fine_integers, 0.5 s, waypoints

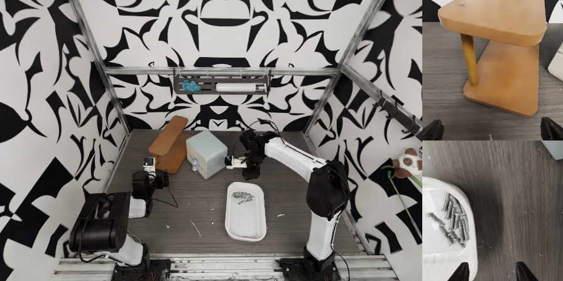R 348 -109 115, 9 9 -99, 99 -15 8, 41. L 381 313 85, 92 -3 -38, -3 -100 1, 88. Camera -120 75 820, 69 -2 -72, -1 -100 2
34829,-10863,11463,-23671,-20443,-1966,4073,38116,31319,8467,25903,-267,17300,8760

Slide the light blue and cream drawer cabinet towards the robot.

33871,-10941,11243,-23209,-20540,-1263,4016,38117,31319,8469,25903,-267,17301,8760
